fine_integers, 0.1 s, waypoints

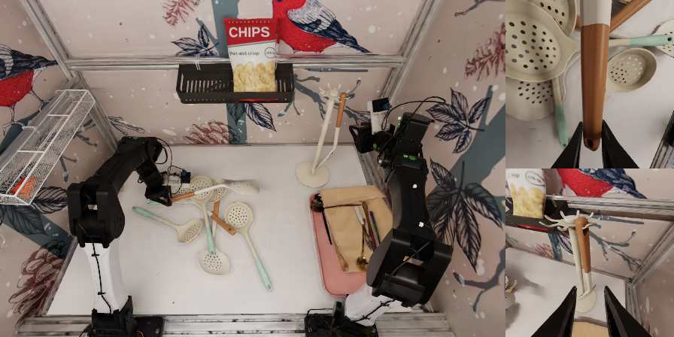R 481 -375 344, 91 30 -29, 31 -95 1, 38. L 381 241 101, -15 -23 -96, -97 -15 19, 21. Camera -113 -56 874, 64 0 -77, -1 -100 0
48129,-37476,34448,-23485,-3829,-17535,3754,38065,24080,10149,21897,-18383,482,2142

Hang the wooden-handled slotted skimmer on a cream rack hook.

44232,-33115,35158,-21895,-7461,-18898,3830,36123,18407,13728,23238,-15090,1864,0
